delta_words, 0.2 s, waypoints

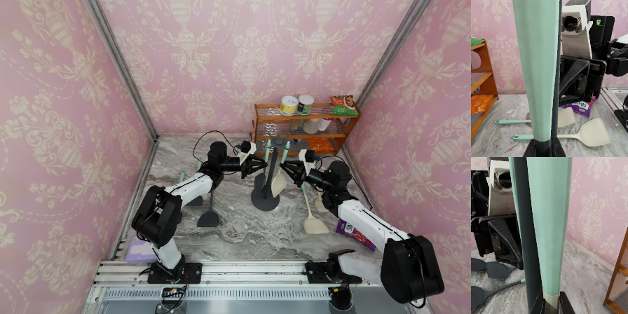R 180 598 444, -87 -1 49, 49 -2 87, 12. L 106 600 450, 100 1 3, 3 -1 -100, 13. Camera 877, 0 78 63, 100 1 0

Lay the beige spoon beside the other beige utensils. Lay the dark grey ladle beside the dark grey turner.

R close 12 L right 1 away 4 close 13
